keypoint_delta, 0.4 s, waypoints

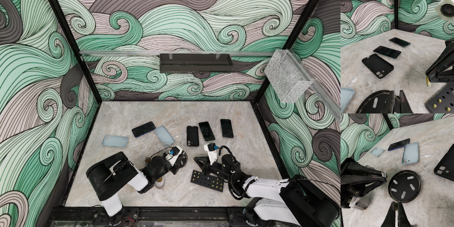R 133 794 369, -75 33 57, 66 44 62, 4. L 62 794 391, 75 22 63, 64 1 -76, 10. Camera 908, 0 77 64, 100 0 0

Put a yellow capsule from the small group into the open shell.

R490489517485451489474447488 L500500500497500504503500497
